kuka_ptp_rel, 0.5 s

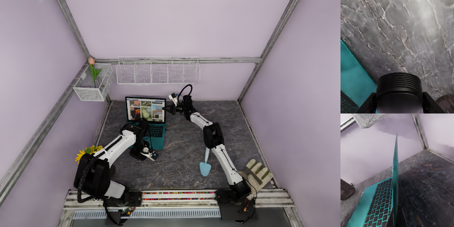R joints 23 166 141 17 -65 21, 561 90 121, 5 100 -6, 88 -7 -47, 2. L joints -22 83 58 -65 -1 96, 219 219 97, -2 1 -100, -89 46 2, 58. Camera -122 51 900, 63 -1 -78, -1 -100 0

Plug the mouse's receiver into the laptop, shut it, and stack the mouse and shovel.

R: PTP_REL {A1 2.15, A2 -15.24, A3 -27.26, A4 12.45, A5 3.68, A6 -19.82}
R: GRIP(0.0)
L: GRIP(18.4)
